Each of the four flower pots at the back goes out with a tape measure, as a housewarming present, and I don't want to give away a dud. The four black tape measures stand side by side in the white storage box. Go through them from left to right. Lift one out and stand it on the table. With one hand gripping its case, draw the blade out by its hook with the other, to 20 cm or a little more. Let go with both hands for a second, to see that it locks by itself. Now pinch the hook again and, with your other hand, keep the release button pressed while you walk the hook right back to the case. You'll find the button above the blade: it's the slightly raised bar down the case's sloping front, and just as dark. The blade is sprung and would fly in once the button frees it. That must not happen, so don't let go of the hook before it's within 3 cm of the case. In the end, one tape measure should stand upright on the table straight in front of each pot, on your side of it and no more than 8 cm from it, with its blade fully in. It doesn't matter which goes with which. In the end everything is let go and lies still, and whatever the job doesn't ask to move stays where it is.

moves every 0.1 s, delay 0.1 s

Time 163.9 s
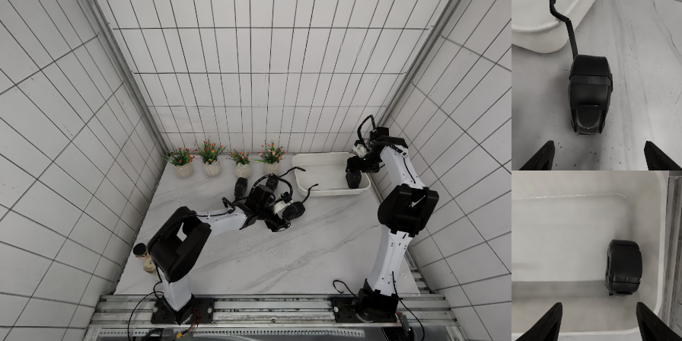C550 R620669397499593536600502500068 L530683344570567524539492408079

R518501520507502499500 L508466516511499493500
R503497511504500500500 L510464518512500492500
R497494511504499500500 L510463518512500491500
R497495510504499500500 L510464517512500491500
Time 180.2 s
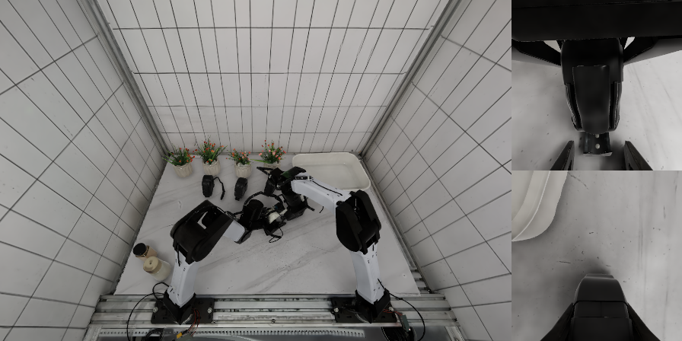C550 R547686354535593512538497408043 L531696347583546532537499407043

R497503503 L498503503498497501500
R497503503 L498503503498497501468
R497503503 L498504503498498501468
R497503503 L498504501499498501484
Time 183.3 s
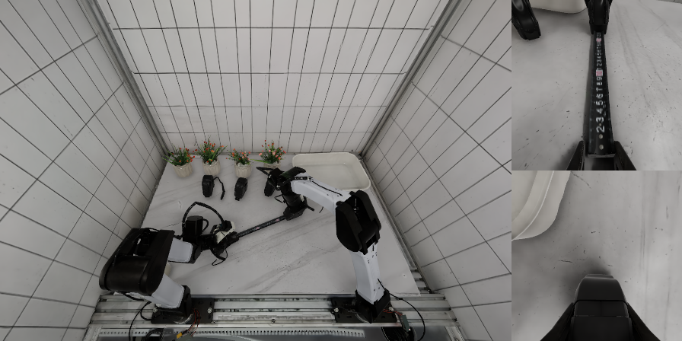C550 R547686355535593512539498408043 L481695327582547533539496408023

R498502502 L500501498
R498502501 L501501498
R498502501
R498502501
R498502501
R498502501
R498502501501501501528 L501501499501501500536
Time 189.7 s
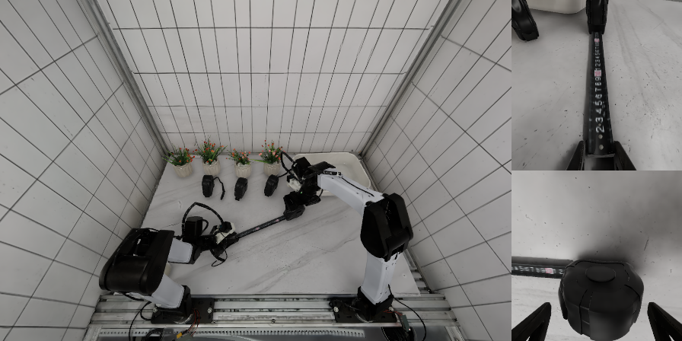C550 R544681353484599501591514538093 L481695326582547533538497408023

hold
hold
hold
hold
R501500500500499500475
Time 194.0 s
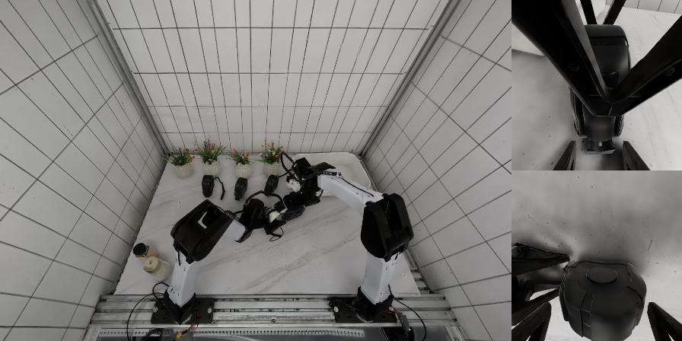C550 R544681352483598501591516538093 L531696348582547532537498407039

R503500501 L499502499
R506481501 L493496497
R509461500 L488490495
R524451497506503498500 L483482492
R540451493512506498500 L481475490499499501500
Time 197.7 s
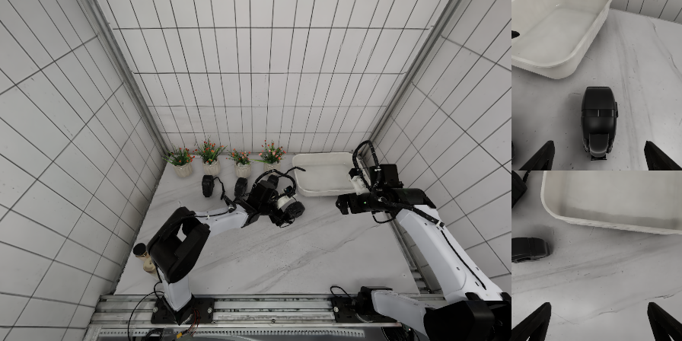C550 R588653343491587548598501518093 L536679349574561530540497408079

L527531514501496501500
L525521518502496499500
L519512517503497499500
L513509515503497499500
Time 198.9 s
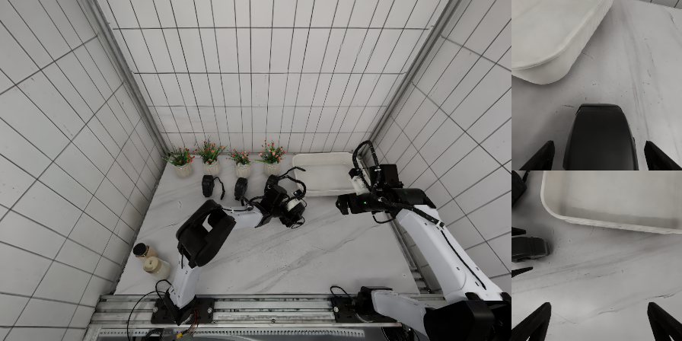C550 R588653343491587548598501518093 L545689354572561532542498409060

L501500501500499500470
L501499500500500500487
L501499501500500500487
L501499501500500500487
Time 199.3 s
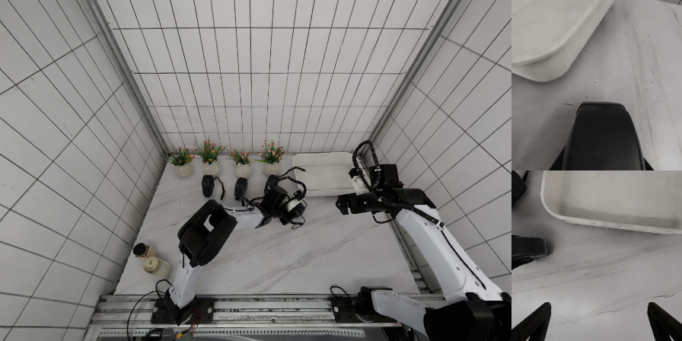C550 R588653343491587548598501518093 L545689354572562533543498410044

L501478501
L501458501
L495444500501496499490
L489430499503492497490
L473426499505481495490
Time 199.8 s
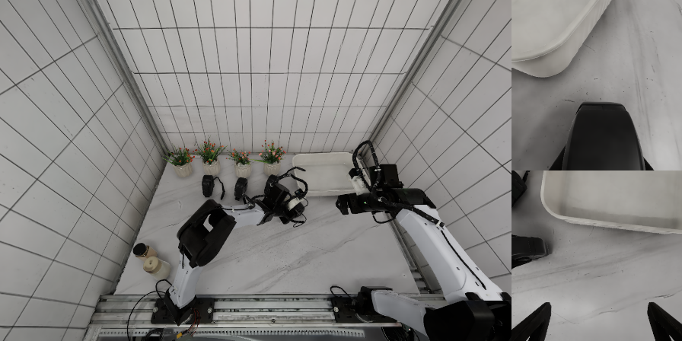C550 R588653343491587548598501518093 L543687353566568531546496411044

L461427501508471493490
L446437501508463493490
L437450501507458495490
L430460504506461495490
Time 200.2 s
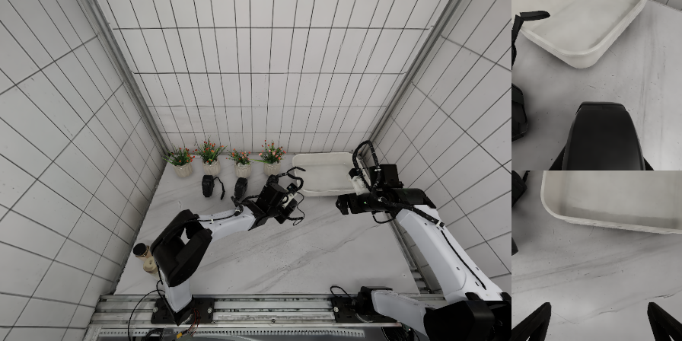C550 R588653343491587548598501518093 L530674350554567551570499428044

L426464507507465495490
L415467509507471495490
L406468511508475495490
L399470512509476495490
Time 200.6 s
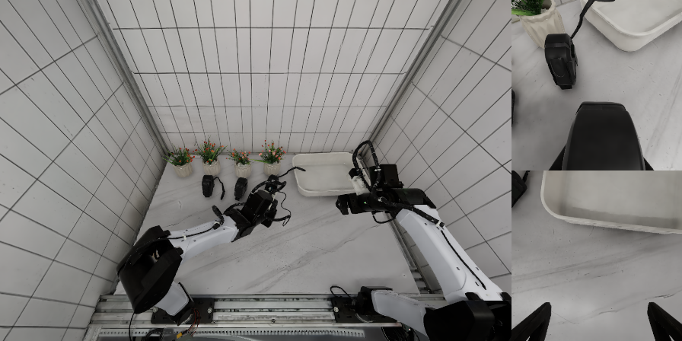C550 R588653343491587548598501518093 L506671349536568564587500451044

L400472509509479496490
L406475505508482496490
L409478503508485497490
L411481501507487498490
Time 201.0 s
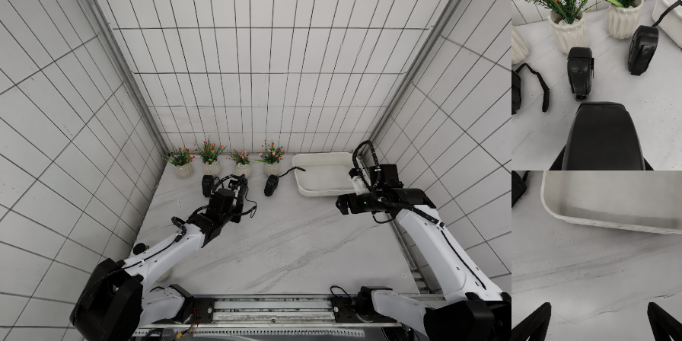C550 R588653343491587548598501518093 L472668351519566573597499475044

L413483499507489499490
L415484499507491500490
L417485498507492501490
L421485499507494501490
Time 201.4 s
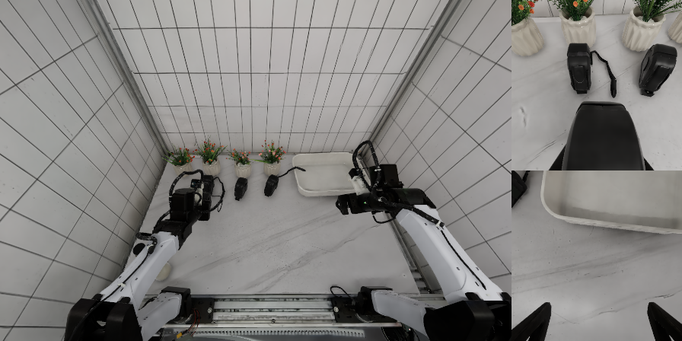C550 R588653343491587548598501518093 L439667351504566575600498497044

L425484500508495502490
L435483509508496502490
L442481520509496503490
L453473536511497504490
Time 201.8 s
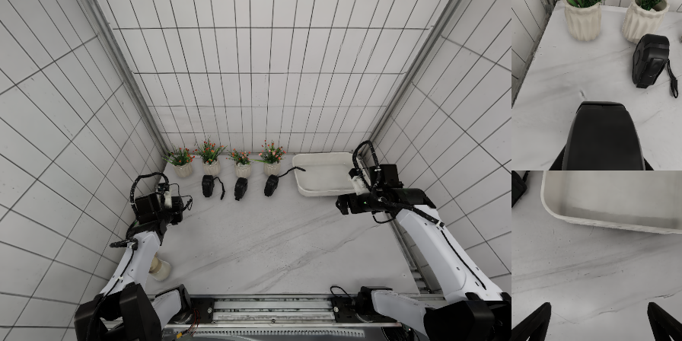C550 R588653343491587548598501518093 L414672348493571571599496513044

L459466546514497505490
L472463561515499506490
L482463570515500507490
L488467573514501506490
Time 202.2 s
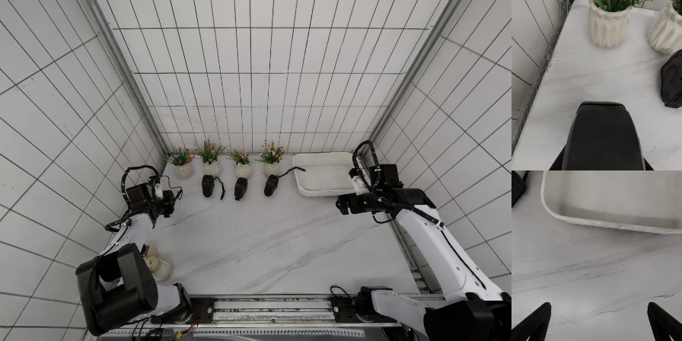C550 R588653343491587548598501518093 L404673362491571570598496517044

L494469573514501506490
L494478566514500505490
L492486559513499505490
L491483541513498504490
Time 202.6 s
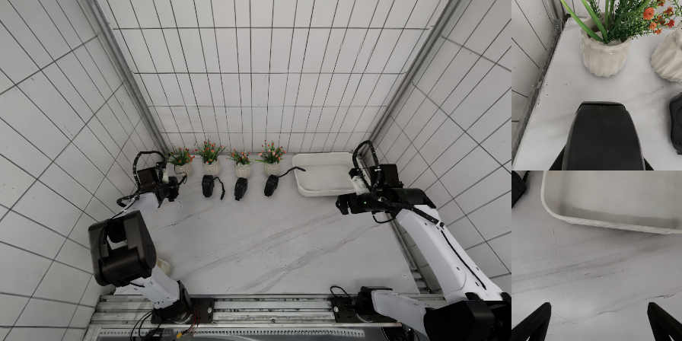C550 R588653343491587548598501518093 L405677381491570571599497515044

L491475526513498504490
L492465517513499504490
L492459516514499505490
L493460516514500504490
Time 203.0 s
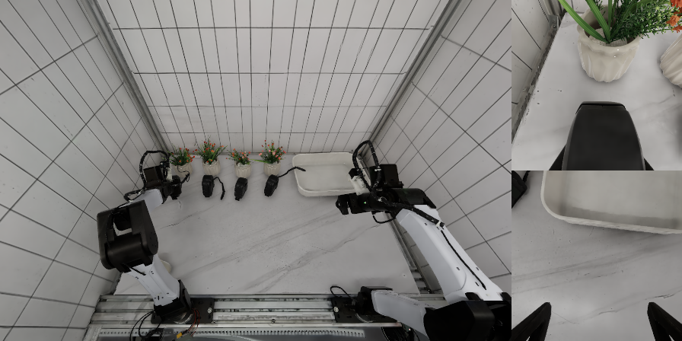C550 R588653343491587548598501518093 L404680383491571570599497516044

L493460516514500504490
L494462514513500504490
L496467511511500504490
L498474507508500503490
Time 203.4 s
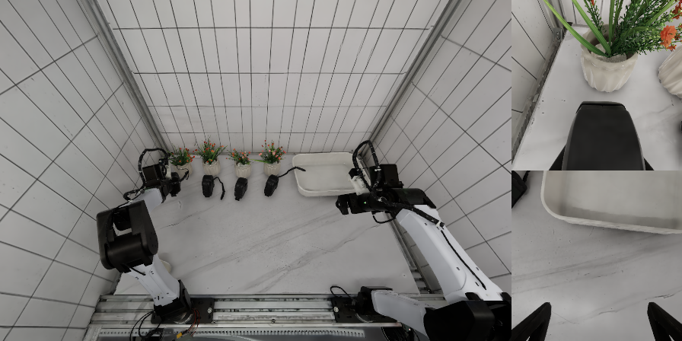C550 R588653343491587548598501518093 L403675386489565575599499516044

L499483504505500501490
L499493501
hold
L501505498
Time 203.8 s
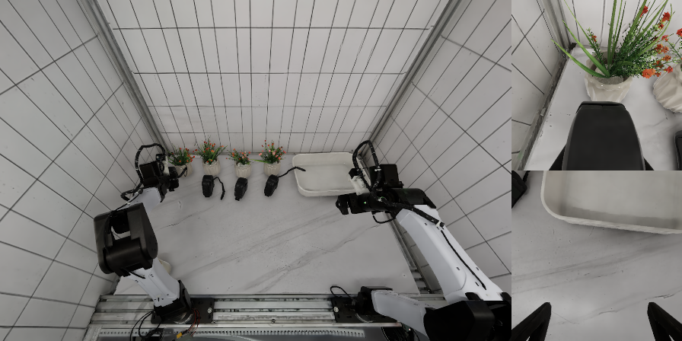C550 R588653343491587548598501518093 L402670388487561579599500516044

L501505498
L501505498
L502505498
L502505498
L502505498
L501505498
L501505498
L501504498
L501518498
L501531498
L500542498
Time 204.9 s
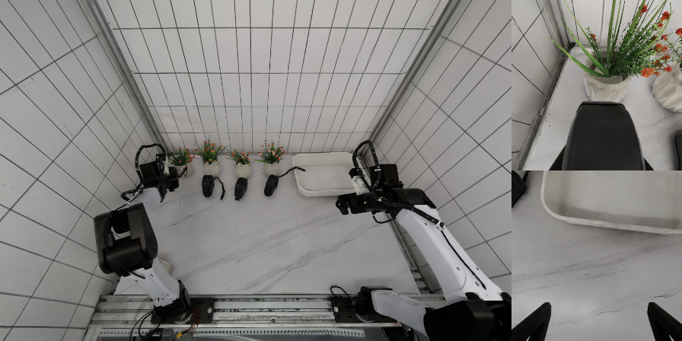C550 R588653343491587548598501518093 L403671388488560579599499516044

L500551499
L499550500
L500542501
L499529502
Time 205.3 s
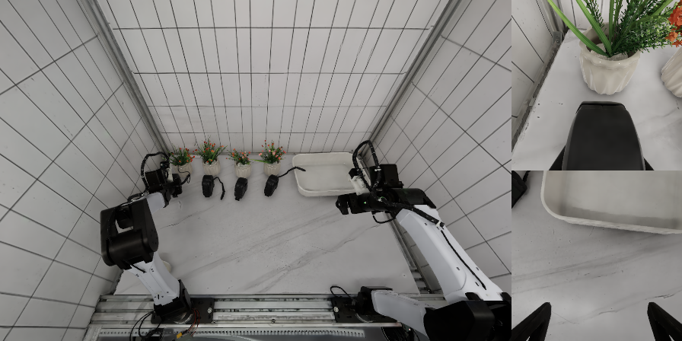C550 R588653343491587548598501518093 L403684386489564576599498516044

L499521504503500502490
L498515503503500502490
L499514501
L499515499
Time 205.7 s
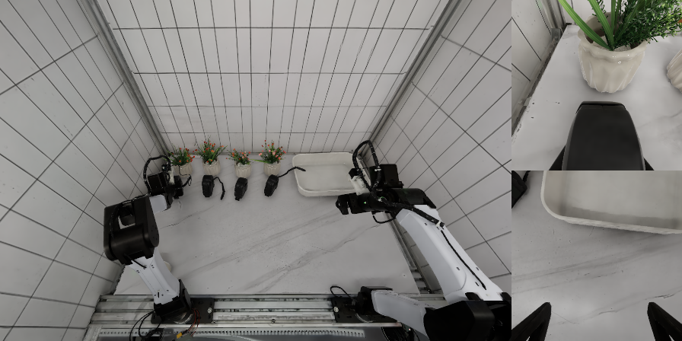C550 R588653343491587548598501518093 L403685388488561579599499516044

L500516498
L500517497
L500517497
L501516497497500500540
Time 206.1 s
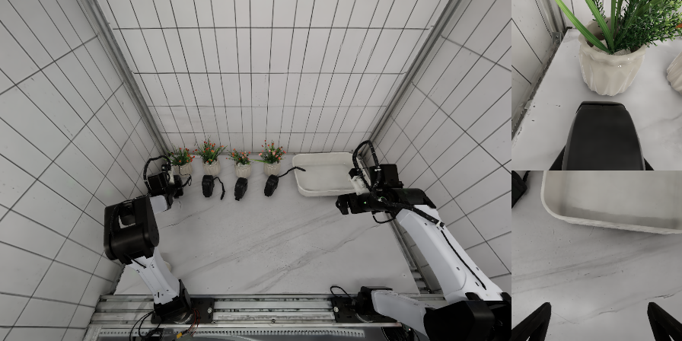C550 R588653343491587548598501518093 L403687388488560579599499516051

L500510498498500500540
L500507497498500500528
L501515492494500499500
L503517491492500498500
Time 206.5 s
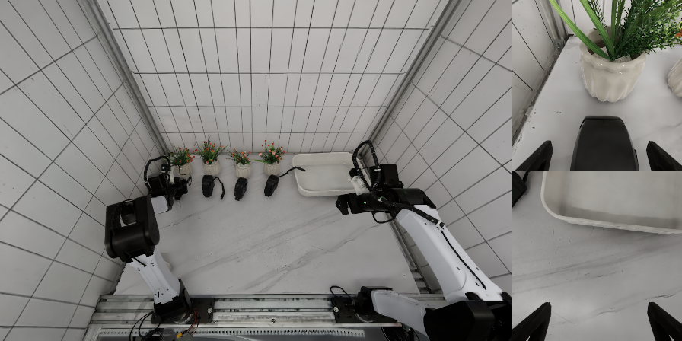C550 R588653343491587548598501518093 L402684390487555582599500516085

L503517491492500498500
L503517491493500498500
L502514493494500498500
L502501485496500499500
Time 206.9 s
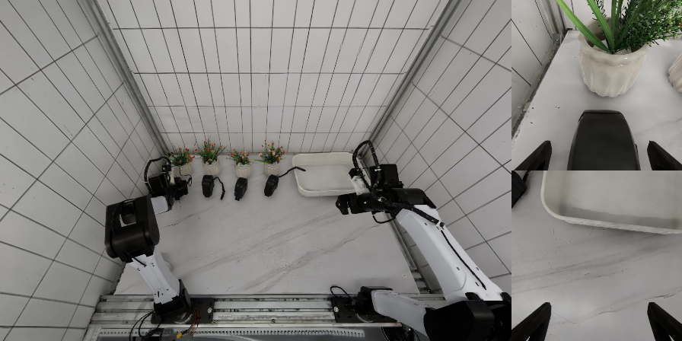C550 R588653343491587548598501518093 L403687388488559580599499516085

L504488477497500499500
L505475471
L504458471
L501450471505500501500
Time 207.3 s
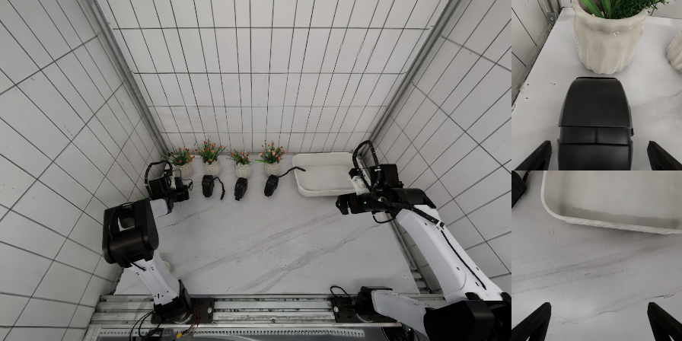C550 R588653343491587548598501518093 L405686380489564576599499515085

L502455468504500501500
L505464458
L508470451
L509471444
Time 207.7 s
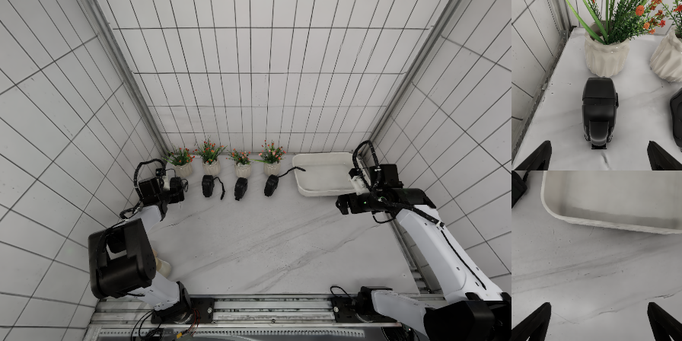C550 R588653343491587548598501518093 L406672367487561578599500516085

L509471443
L507479461
L506490479
L505501492498502498500
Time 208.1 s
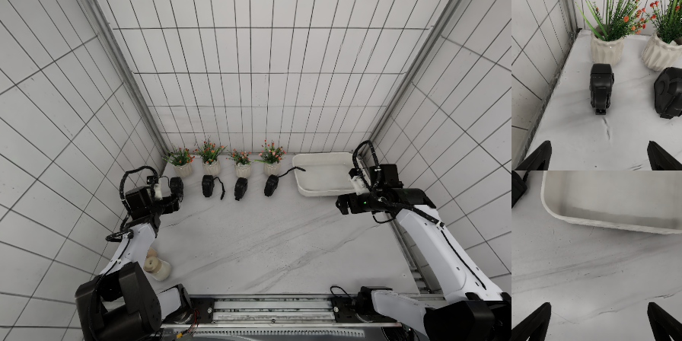C550 R588653343491587548598501518093 L407664356486559579599500517085

L503504495
L502501497
L501499498
L500498499
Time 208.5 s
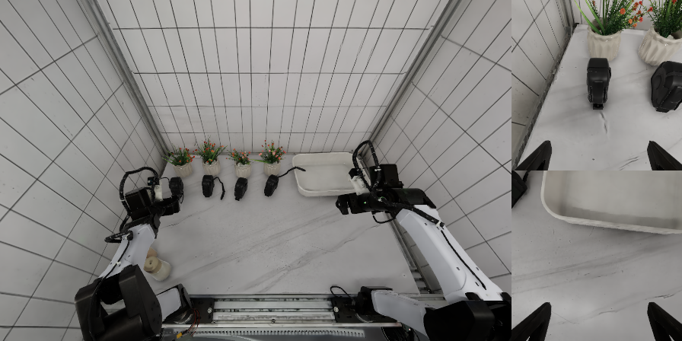C550 R588653343491587548598501518093 L408666355488562578599499516085

L500498499
L500498500
L500497500
L500497500
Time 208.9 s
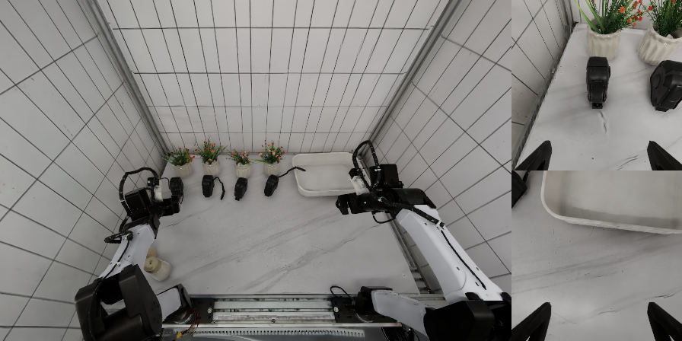C550 R588653343491587548598501518093 L408666354489562578599499515085

L500497500
L499497500
L499497500
L499498500
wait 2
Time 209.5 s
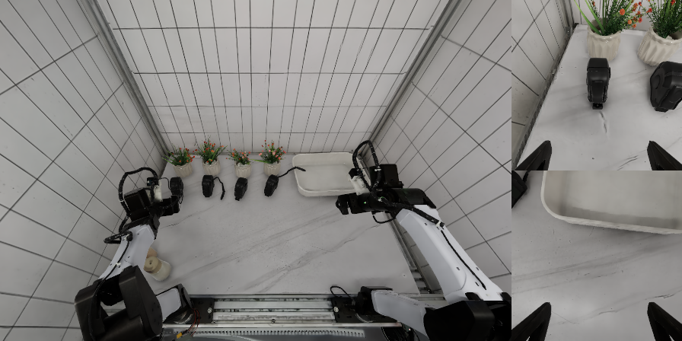C550 R588653343491587548598501518093 L408666354489561578599499515085

hold
hold
hold
hold
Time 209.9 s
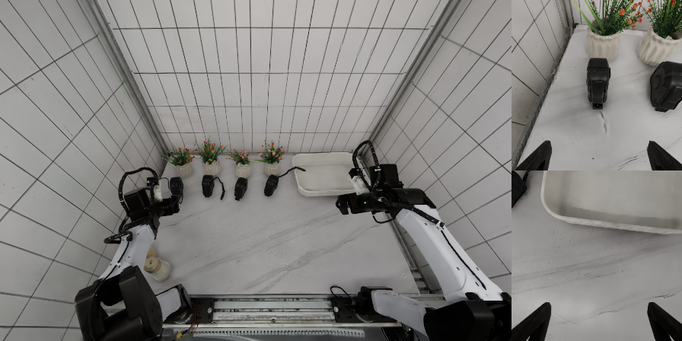C550 R588653343491587548598501518093 L408666354489561578599499515085

hold
hold
hold
hold
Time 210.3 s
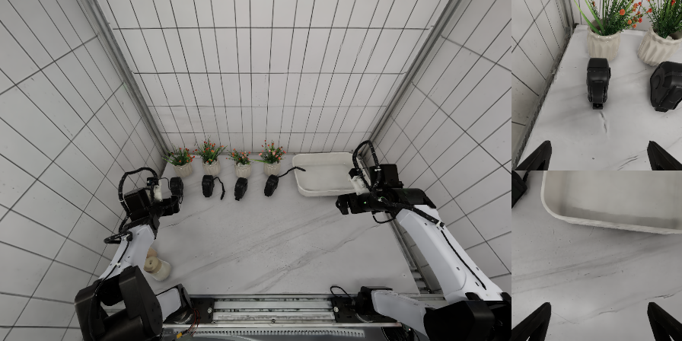C550 R588653343491587548598501518093 L408666354489561578599499515085

hold
hold
hold
hold
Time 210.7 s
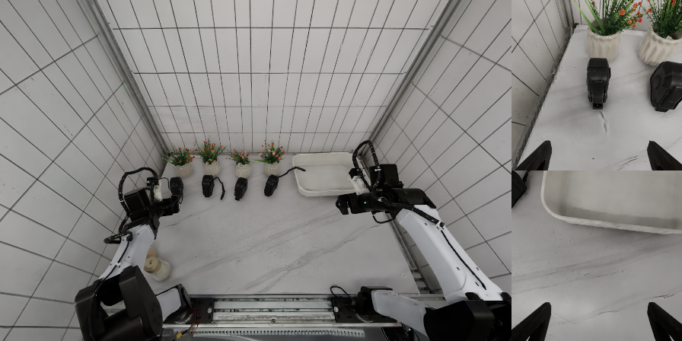C550 R588653343491587548598501518093 L408666354489561578599499515085

done
